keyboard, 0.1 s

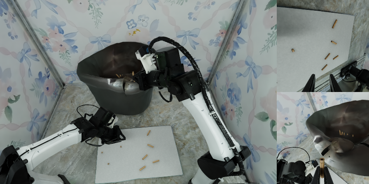R -29 426 453, -70 45 56, 70 27 66, 6. L -118 741 338, 55 83 11, 83 -56 3, 25. Camera 876, -3 75 66, 100 4 0

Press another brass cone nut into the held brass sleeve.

R> a3 w14 i2 e1 l1 x6 L> a2 f6 w1 k1 q1 j2 x1
